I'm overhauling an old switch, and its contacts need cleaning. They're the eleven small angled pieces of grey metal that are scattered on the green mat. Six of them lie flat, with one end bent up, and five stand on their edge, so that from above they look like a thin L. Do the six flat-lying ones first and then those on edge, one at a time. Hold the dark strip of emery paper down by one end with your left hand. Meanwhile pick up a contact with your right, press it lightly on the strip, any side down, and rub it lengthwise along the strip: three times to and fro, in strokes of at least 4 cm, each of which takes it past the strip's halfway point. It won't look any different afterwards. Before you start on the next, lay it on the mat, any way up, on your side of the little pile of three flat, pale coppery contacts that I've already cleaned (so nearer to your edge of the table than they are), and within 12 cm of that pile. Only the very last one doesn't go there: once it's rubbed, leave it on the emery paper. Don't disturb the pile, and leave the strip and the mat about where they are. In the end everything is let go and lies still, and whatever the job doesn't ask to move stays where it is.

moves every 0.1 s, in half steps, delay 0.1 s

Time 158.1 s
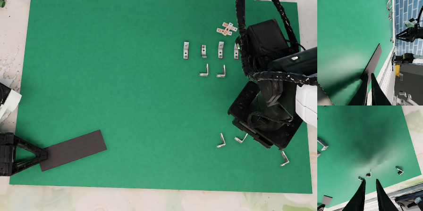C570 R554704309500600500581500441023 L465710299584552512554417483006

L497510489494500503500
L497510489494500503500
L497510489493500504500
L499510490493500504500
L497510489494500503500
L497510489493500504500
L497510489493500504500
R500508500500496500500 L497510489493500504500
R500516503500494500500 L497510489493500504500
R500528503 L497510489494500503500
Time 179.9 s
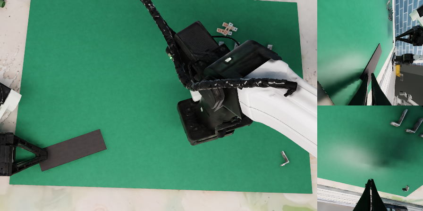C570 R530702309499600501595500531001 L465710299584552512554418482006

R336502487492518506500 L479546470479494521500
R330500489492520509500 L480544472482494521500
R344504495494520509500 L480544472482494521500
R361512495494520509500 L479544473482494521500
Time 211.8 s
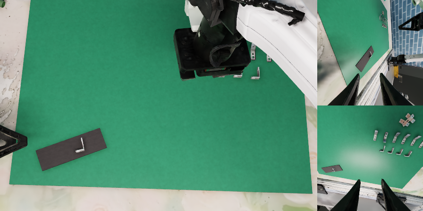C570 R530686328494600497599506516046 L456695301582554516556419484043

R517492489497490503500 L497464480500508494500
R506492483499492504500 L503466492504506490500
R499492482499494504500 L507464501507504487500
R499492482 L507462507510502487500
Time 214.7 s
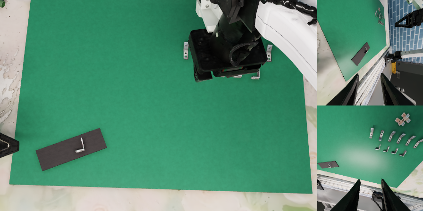C570 R534685327493600496597508521046 L455690298584553512554418482045

done
